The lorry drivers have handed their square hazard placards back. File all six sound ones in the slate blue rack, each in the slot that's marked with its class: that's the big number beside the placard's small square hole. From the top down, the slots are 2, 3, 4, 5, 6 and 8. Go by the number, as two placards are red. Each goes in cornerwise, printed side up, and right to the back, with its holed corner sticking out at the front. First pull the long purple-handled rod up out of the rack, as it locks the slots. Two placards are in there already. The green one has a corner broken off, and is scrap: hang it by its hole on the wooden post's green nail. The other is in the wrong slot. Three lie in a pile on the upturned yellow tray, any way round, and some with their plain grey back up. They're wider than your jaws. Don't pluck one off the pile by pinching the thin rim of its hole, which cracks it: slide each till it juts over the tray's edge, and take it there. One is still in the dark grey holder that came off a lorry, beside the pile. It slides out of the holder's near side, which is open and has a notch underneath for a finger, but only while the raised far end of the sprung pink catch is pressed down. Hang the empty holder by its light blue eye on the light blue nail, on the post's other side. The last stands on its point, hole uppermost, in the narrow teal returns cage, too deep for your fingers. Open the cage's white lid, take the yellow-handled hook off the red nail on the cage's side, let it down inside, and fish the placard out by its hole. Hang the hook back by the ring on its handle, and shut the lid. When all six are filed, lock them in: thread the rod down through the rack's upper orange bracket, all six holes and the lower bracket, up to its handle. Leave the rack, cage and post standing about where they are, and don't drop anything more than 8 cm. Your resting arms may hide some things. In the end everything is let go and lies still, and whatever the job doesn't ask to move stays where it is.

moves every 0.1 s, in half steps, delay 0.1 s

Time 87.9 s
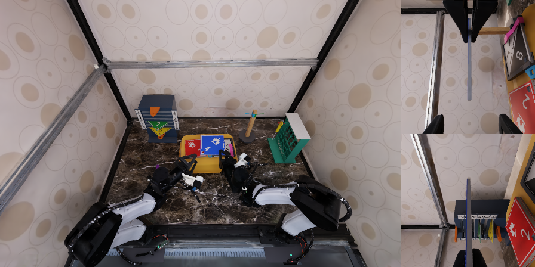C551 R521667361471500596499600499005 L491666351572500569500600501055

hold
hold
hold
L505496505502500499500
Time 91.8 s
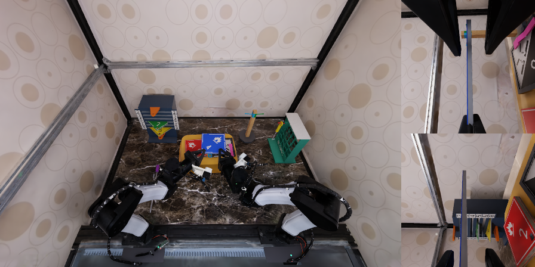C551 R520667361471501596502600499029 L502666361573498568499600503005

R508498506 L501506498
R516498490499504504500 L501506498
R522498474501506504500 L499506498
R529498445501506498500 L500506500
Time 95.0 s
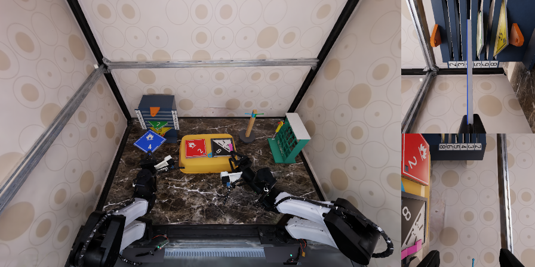C551 R532666354447500585500400500055 L433671365482500598499600500005

R505502495
R505502495
R503500497
R502496499
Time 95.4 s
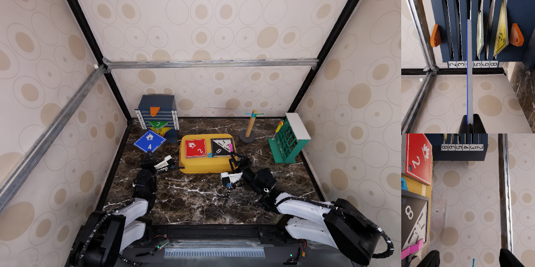C551 R532668353447501585499400501055 L433671365482500598499600500005

R502492499
R500492500
R500496500
hold
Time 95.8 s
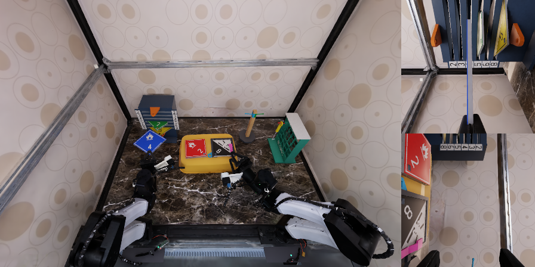C551 R532667353447500585500400500055 L433671365482499598500600500005

hold
hold
hold
hold
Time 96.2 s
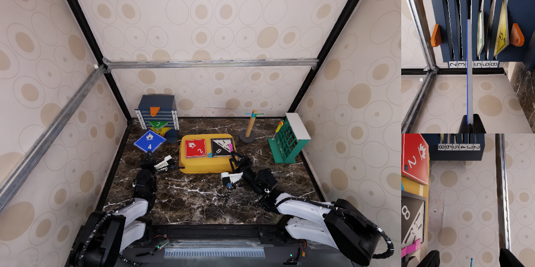C551 R532666353447499585500400499055 L433671365482499598500600500005

L498498515502496499496
L495494528504492499496
L496494555502486499496
L498480577506482498496
L503468588510484497496
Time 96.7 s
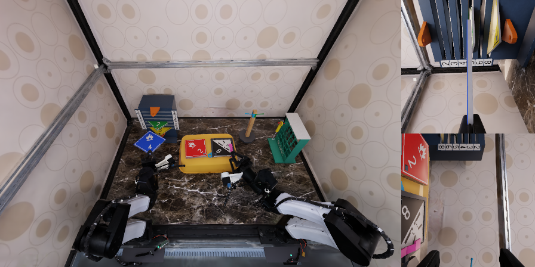C551 R532666353447499585500400499055 L432674371476503597499600496005

L506470587510486497496
L506478571508492498496
L507484558506496498496
L505488536
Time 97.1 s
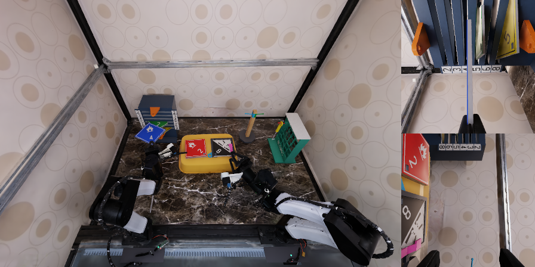C551 R532667353447500585500400499055 L433672383471501596499600499005

L504490522
L501490512
L503492512
L503492512
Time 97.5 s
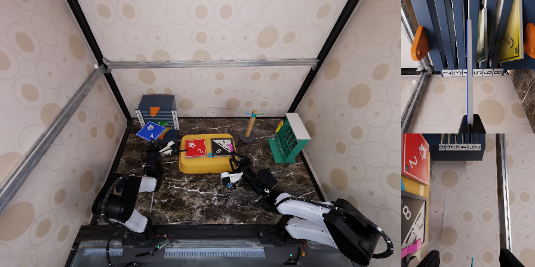C551 R532667353447500585500400500055 L433672384471500596499600499005

L503494510
L500496506
hold
hold
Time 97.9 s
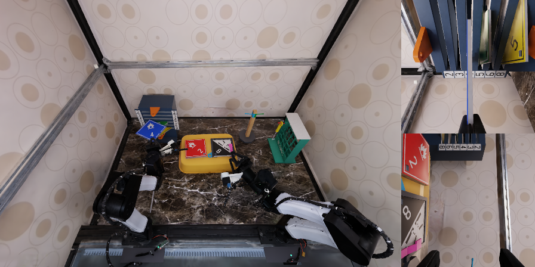C551 R532667353447500585500400500055 L433671385471499596499600500005

hold
L522500505500514500496
L542500510500526500496
L550500510500532500496
L553500511500534500496
L541500508500526500496
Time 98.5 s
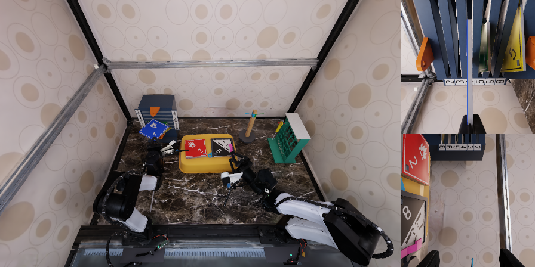C551 R532667353447500585500400500055 L437671387480499598499600501005

L528500505500518500496
L517502502500512500496
L513500501500508500496
L511502501500508500496
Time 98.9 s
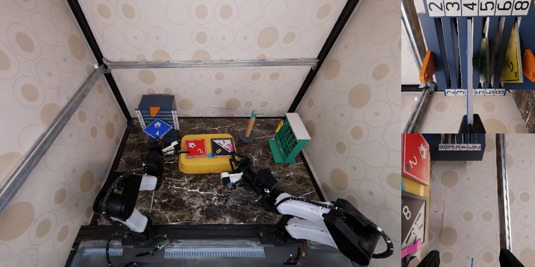C551 R532667353447500585500400500055 L440671387486499599499600501005

L510500499500506500496
L508500500
L504500499
hold
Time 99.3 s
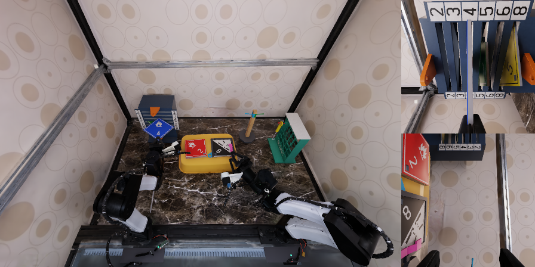C551 R532667353447500585500400500055 L441671387488499599499600501005

hold
hold
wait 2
L498502509500506500496
L497502519500512500496
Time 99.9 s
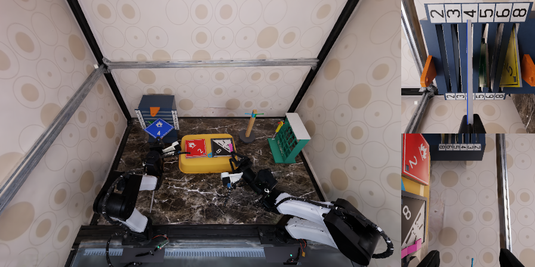C551 R532667353447500585500400500055 L441671387489499599499600501005

L490502540500518500496
L479500555500522500496
L476498564500522500496
L478502566498522501496
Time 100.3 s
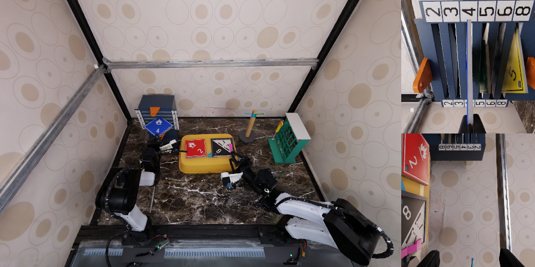C551 R532667353447500585500400500055 L437671395496499600500600501005

L489504569498518501496
L494504572498514501496
L500504562498508501496
L502504553
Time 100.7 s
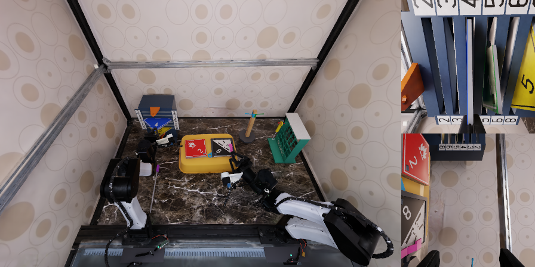C551 R532667353447500585500400500055 L435671406503498600500600502005

L500504539
L498504532
L499504519
L497504511
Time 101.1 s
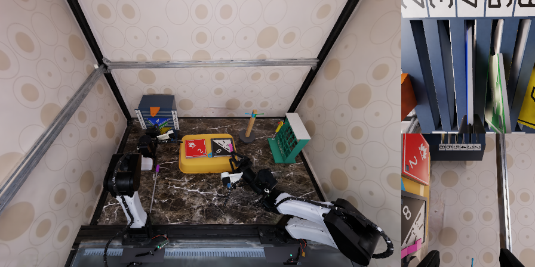C551 R532667353447500585500400500055 L435671411503498600500600502005

L498504507
L498504507
L498504507
L498504507
L497504505
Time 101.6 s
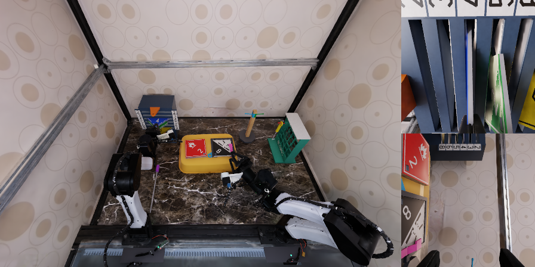C551 R532667353447500585500400500055 L435671411503499600500600501005

L499504504
L501506502
L501504502
L501504502
L501504502
L501504502
L501504502
L501504502
L501504502
L501504502
L501504502498500501514
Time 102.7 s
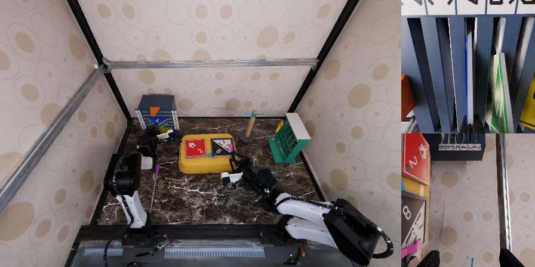C551 R532667353447500585500400500055 L434671412503499600500600501005

L501504502498500501513
L501504502498500501510
L501508496
L500510494
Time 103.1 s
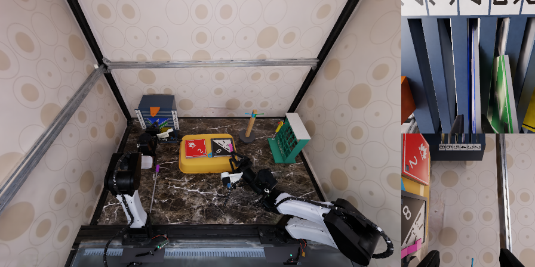C551 R532667353447500585500400500055 L435670413504499600500600501017

L500508494
L498508478
L498506461
L497498441502500501500
L498472430511500501500
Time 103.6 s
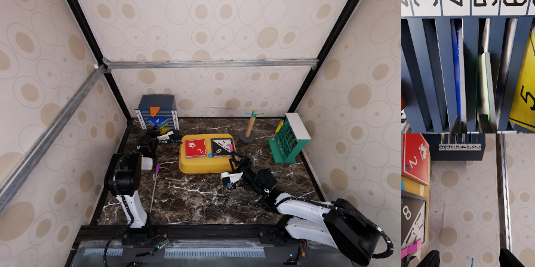C551 R532667353447500585500400500055 L435674409504502600500600498017

L497496426511500501500
L496518431511502501500
L496520470508502500500
L496510509506502500500
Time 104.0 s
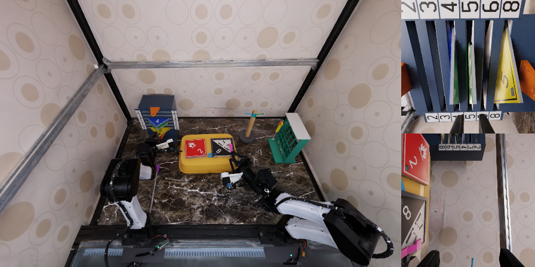C551 R532667353447500585500400500055 L435679398504503600500600497017

L495494528506500500500
L496482530508500500500
L496478518508500500500
L496486509506500500500
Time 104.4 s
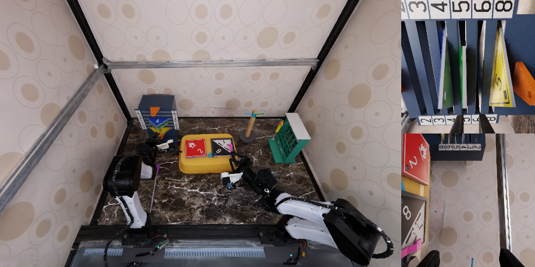C551 R532667353447500585500400500055 L435679402505501600500600499017

L495490505
L495490503
L495488503
L495488503
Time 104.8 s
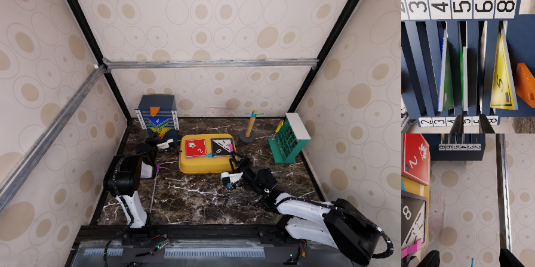C551 R532667353447500585500400500055 L435679402505502600500600499017

L497488503
L499490502
L500494500
hold
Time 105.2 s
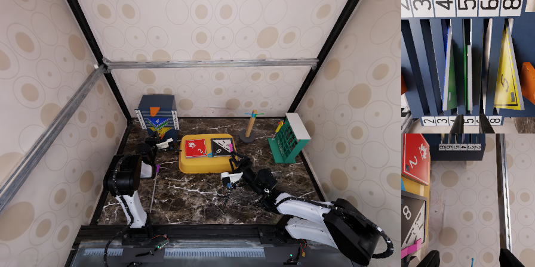C551 R532667353447500585500400500055 L434678403505499600500600501017

hold
hold
hold
L500504515
L500506531
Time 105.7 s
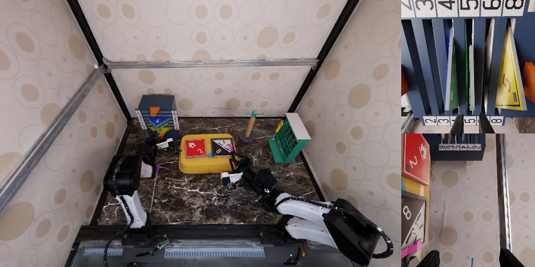C551 R532667353447500585500400500055 L434678403505499600500600501017

L501504543
L502506545
L503508543496498501505
L503512543494498500505
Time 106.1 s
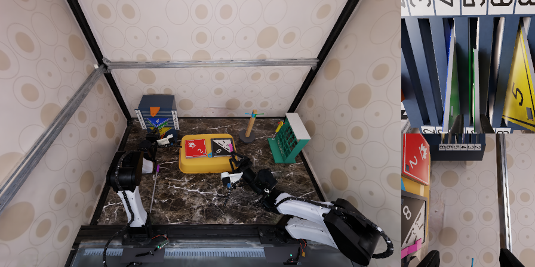C551 R532667353447500585500400500055 L434677410505496600499600504019

L503512528494498500500
L502514514494498500500
L501514504494498500478
L501514502494498500478
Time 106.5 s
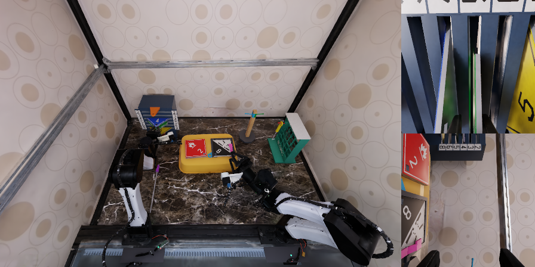C551 R532667353447500585500400500055 L434677414505497600499600503006

L501512502494498500494
hold
hold
hold
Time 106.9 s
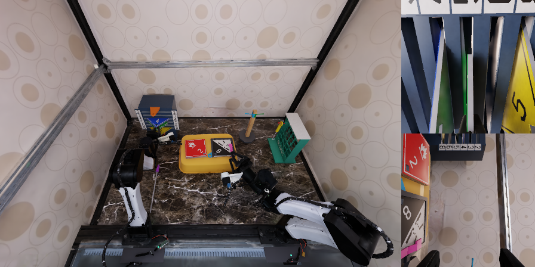C551 R532667353447500585500400500055 L434678414505499600500600501005

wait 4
L497496482
L495492464500500500496
L493494436
L494494415
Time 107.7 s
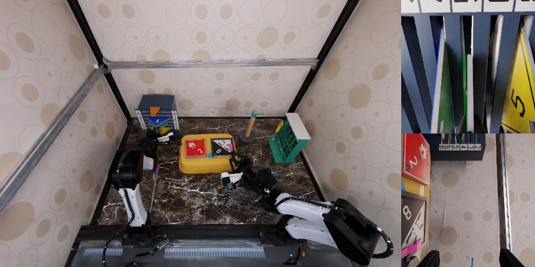C551 R532667353447500585500400500055 L434678411504500600500600500005

L498494405
L498496405
L495496404504504501496
L495496402504504501496
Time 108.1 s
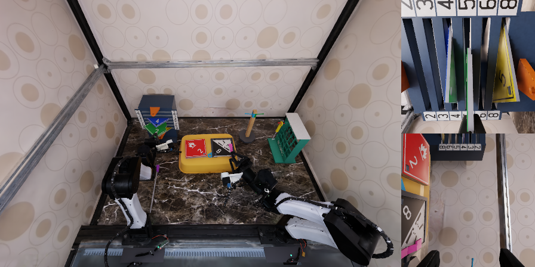C551 R532667353447500585500400500055 L434678396504501600500600499005

L495498396
L501500392502506501496
L501508386499506498496
L500504384499506496496
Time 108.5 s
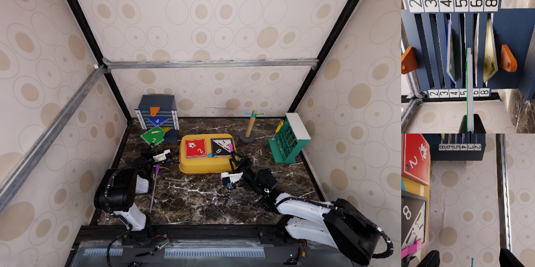C551 R532667353447500585500400500055 L432681380502504600500600496005

L520492404495510472496
L540486423491514449496
L568470453487520419496
L589474470481524397496
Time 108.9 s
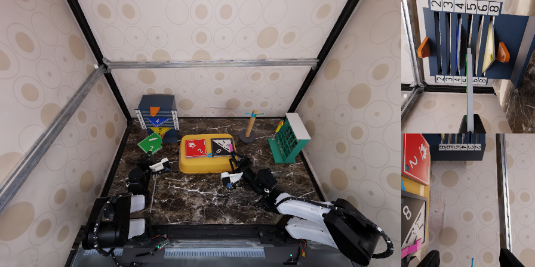C551 R532667353447500585500400500055 L435673367506501600517599498005

L595480483472526387496
L589472493471524383496
L582466497471522382496
L582464497469520382496
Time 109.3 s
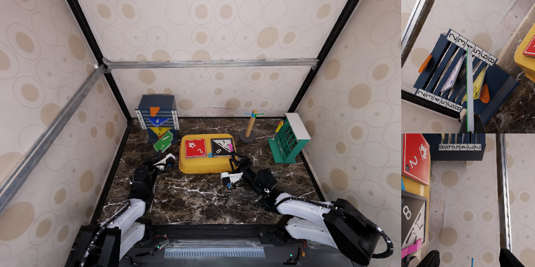C551 R532667353447500585500400500055 L451668365522505597563575482005

L580466497464520381496
L580462497464522381496
L576464499463522382496
L577470500459522385496
